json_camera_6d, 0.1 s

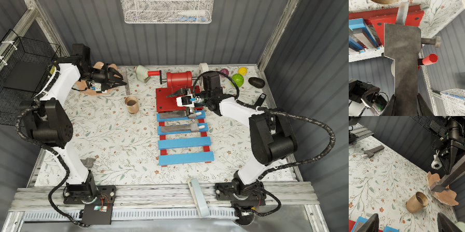R -15 -46 802, -98 15 13, -15 -99 0, 61. L -220 -151 856, 79 8 61, -17 -92 34, 24. Camera 863, -1 -54 -84
{"right": {"position": [-0.015, -0.046, 0.802], "rotation": [-0.131, 0.024, -0.991, -0.151, -0.989, -0.004], "gripper": 0.061}, "left": {"position": [-0.220, -0.151, 0.856], "rotation": [-0.595, 0.374, 0.711, -0.172, -0.924, 0.343], "gripper": 0.024}}

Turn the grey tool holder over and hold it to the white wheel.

{"right": {"position": [-0.054, -0.063, 0.809], "rotation": [-0.124, 0.023, -0.992, -0.148, -0.989, -0.005], "gripper": 0.062}, "left": {"position": [-0.211, -0.142, 0.819], "rotation": [-0.587, 0.304, 0.750, -0.169, -0.952, 0.254], "gripper": 0.000}}
